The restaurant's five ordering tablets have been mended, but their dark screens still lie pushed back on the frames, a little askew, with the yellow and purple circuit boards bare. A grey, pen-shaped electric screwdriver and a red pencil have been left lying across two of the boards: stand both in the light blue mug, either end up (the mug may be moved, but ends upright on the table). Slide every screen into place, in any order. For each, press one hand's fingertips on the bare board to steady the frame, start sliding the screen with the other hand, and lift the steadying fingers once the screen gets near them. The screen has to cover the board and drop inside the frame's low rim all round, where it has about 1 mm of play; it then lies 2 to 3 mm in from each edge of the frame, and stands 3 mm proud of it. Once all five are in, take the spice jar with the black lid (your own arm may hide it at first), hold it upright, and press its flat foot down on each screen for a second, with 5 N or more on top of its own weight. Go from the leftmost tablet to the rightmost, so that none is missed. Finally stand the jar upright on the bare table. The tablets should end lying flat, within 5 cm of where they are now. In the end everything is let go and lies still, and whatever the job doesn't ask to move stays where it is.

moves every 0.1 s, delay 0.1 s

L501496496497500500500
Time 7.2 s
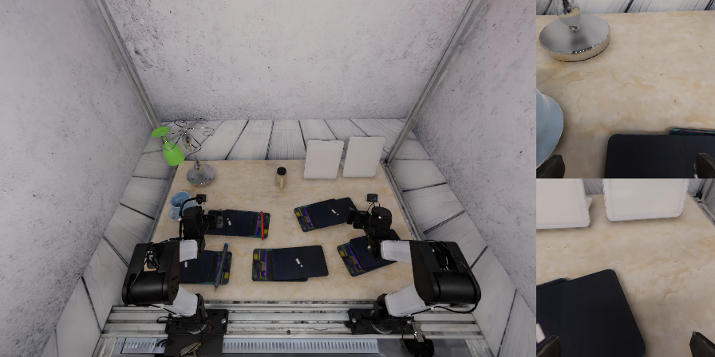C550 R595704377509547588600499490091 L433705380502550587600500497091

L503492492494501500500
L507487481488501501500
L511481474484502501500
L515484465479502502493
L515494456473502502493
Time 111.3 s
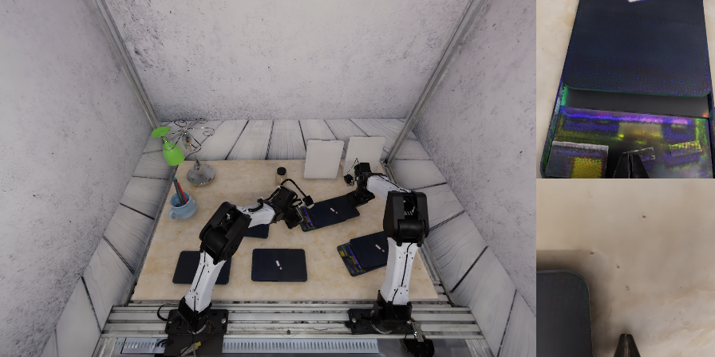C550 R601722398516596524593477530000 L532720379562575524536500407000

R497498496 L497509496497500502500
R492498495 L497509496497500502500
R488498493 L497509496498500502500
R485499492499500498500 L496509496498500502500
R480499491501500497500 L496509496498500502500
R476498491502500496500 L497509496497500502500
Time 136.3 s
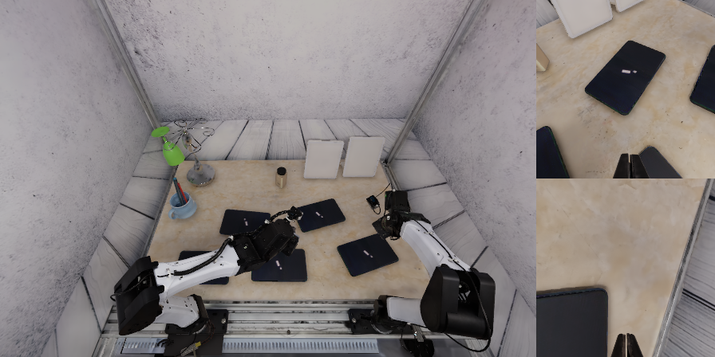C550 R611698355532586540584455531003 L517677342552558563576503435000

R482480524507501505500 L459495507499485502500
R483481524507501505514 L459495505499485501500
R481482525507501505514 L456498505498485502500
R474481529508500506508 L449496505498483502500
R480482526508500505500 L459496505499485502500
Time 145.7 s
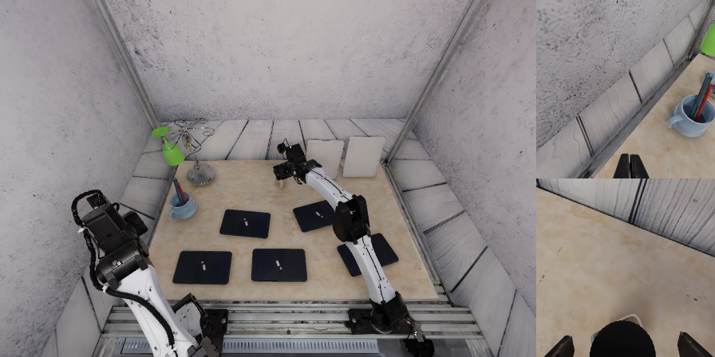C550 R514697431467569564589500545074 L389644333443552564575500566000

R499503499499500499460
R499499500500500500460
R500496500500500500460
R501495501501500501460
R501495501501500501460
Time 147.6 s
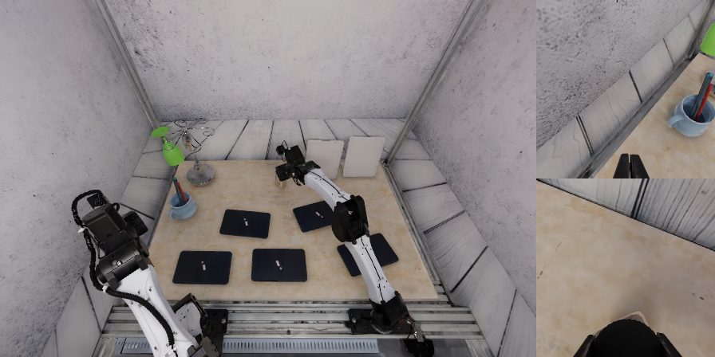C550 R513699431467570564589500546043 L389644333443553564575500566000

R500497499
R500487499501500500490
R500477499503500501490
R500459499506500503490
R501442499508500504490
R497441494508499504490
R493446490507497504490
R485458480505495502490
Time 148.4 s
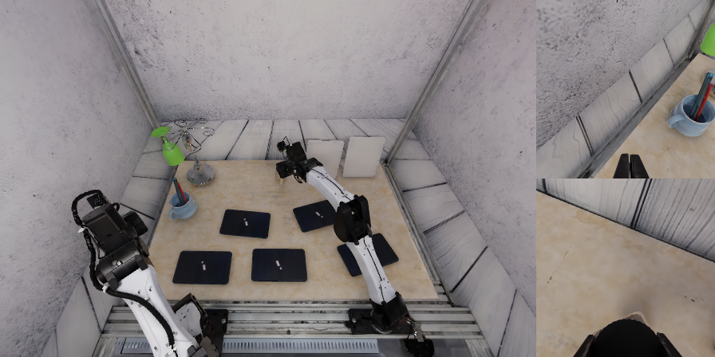C550 R513690430466567566589500546043 L389644333443553564575500566000

R477473468503493501490
R477485469501493500490
R473487468502492500490
R473482472504492502490
R474481468504492502490
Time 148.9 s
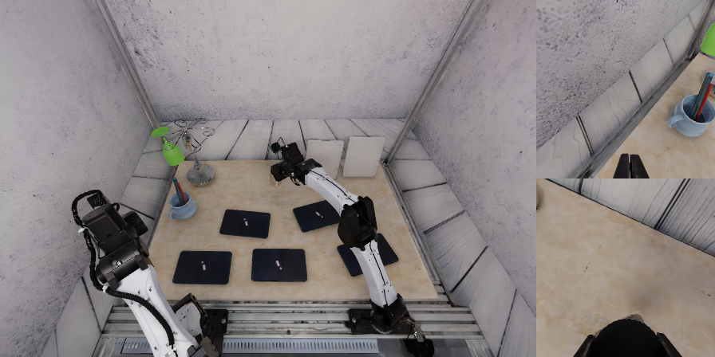C550 R506685418461568562585500553043 L389644333443553564575500566000

R480478479505494502490
R478475478506494503490
R476477476506493503490
R475482469504492502490
R479483477504494502490
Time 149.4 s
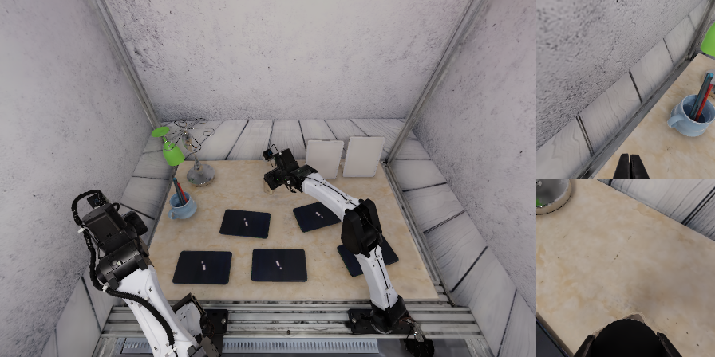C550 R498684407457569558580500560043 L389644333443553564575500566000

R477482476504494503490
R477484474504494503490
R475485468504493502490
R480484478504494502490
R477483476504494503490
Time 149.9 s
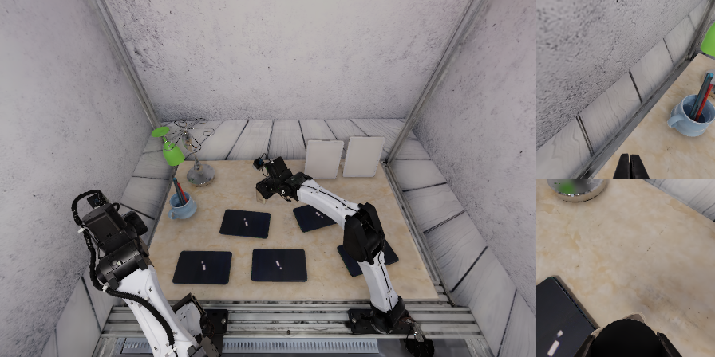C550 R490684396452570554575500566043 L389644333443553564575500566000

R478484475504494503490
R476486469504493502490
R482486478504495503490
R478485476504494503490
R478487475504494503490
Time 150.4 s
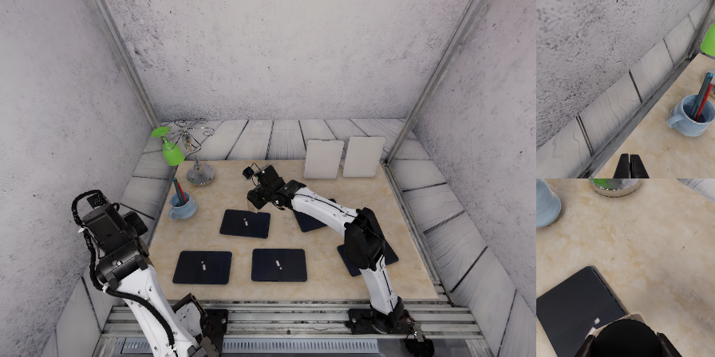C550 R480683383447570548567500574043 L389644333443553564575500566000

R475488469503494502490
R481488477503496502490
R479487475503495503490
R480489474503495502490
R477490469503494502490
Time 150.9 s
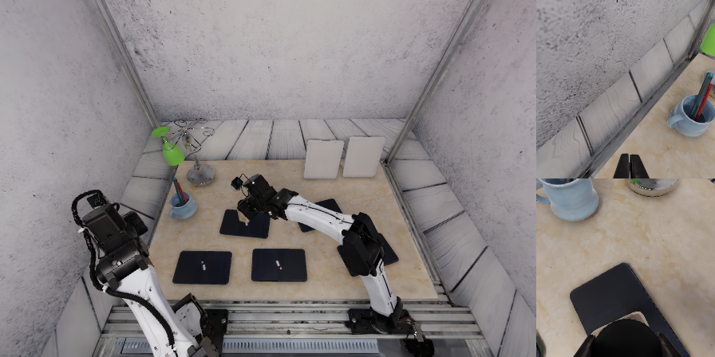C550 R472684372443570543560500580043 L389644333443553564575500566000

R483488479503496503490
R481489475503496503490
R480490474502496503490
R476490470502495503490
R482489479502497503490
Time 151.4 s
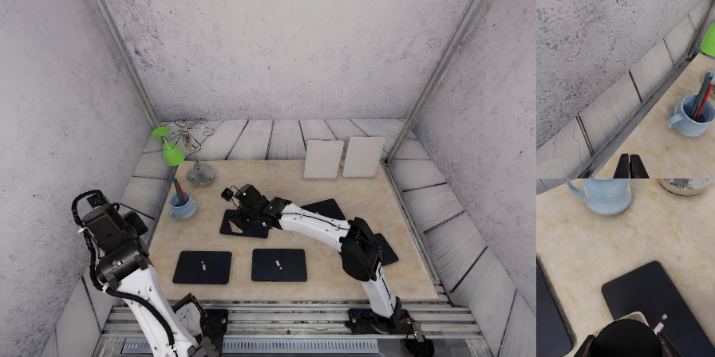C550 R464685361440571537552500585043 L389644333443553564575500566000

R480491477502496503490
R478493476502496503490
R474495471502495502490
R479494481502498502490
R476497478502497502490
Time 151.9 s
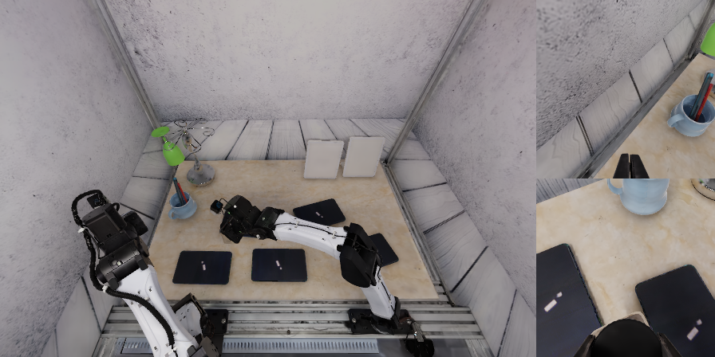C550 R457684348436570532544500590043 L389644333443553564575500566000

R475503478501497501490
R473510473501496500490
R479512483
R478517479500497499490
R476517478500497499490
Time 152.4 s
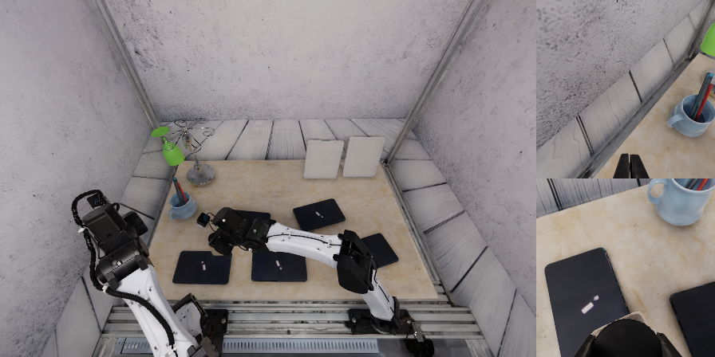C550 R448684337433569526536500593043 L389644333443553564575500566000

R473516476500496500490
R479513484
R482516485500498500490
R484516490500498500490
R483518491
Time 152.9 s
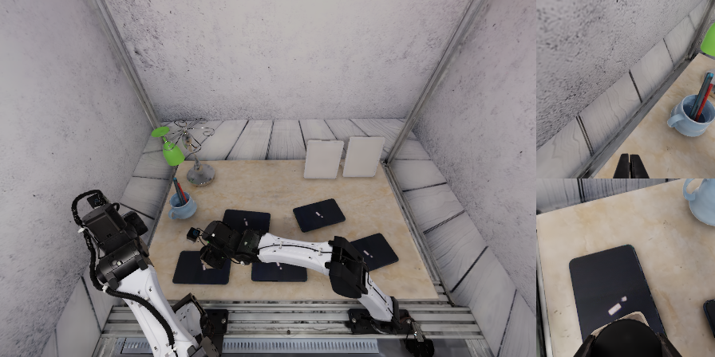C550 R442688328432571521529500596043 L389644333443553564575500566000

R485516495501499501490
R487515497
R488513498
R490512501
R492517502
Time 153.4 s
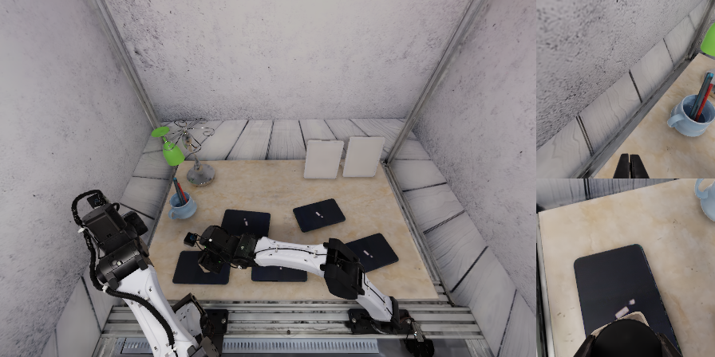C550 R440691326432570520528500596043 L389644333443553564575500566000

R494522501
R495524501
R498524503
R500521505499501498490
R500518505
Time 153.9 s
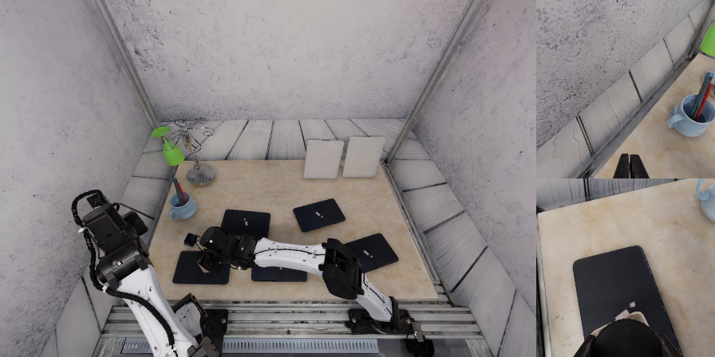C550 R440693326431570520528500596043 L389644333443553564575500566000

R498515504
R498514503
R498514503
R497514503
R497513503
R497512503
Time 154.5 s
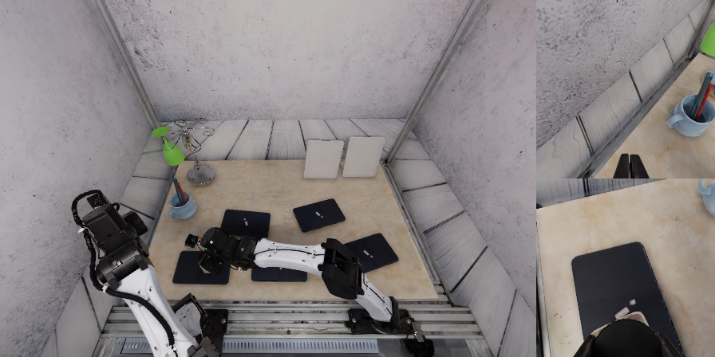C550 R440694326432570520528500596043 L389644333443553564575500566000

R498510503
R499504502
R501503502
R501503501
R501503501
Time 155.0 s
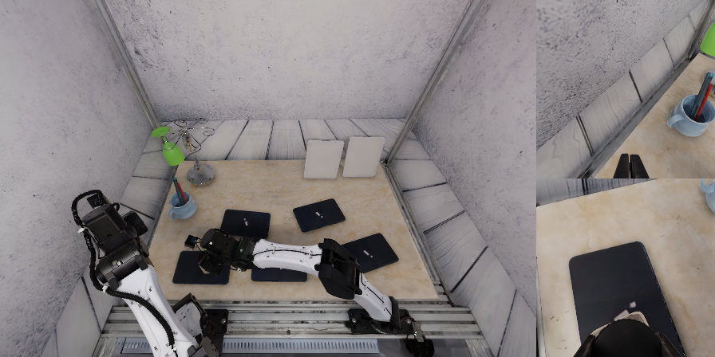C550 R439696326431570520528500596043 L389644333443553564575500566000

R501503501
R501503501
R501503501
R501502501
R501503501
R501502500
R501502500
R502503500
R502503500
R506514498499500495490
R511524497498500491490
R517536495497500487490
R522545494496500484490
R523548493496500483490
R523547493496500483490
R523547493496500483490
R523547493496500483490
R523547493496500483490
R523547493496500483490
R523546493496500484490
R522546494496500484490
R523546493496500484490
R523546493496500484490
R523546493496500484490
R523547493496500484490
R523547493496500484490
R523547493496500484490
R523547493496500484490
R523546493496500484490
R523546493496500484490
R523547493496500484490
R523547493496500484490
R523547493496500484490
R523547493496500484490
R523547493496500484490
R523546493496500484490
R515529496497500490490
R506511498499500496490
R506511498499500496490
R506512498499500496490
R506512498499500495490
R506512498499500495490
R506512498499500496490
R507512498499500495490
